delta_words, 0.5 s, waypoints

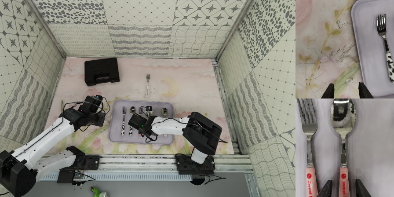R 20 906 313, 2 91 41, 100 -1 -4, 33. L -245 820 330, 9 91 40, 98 0 -22, 34. Camera 929, 2 88 48, 100 -2 0

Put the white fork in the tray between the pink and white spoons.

R up 36 away 19 tipaway 2 tipleft 4 open 2 L right 0 close 1
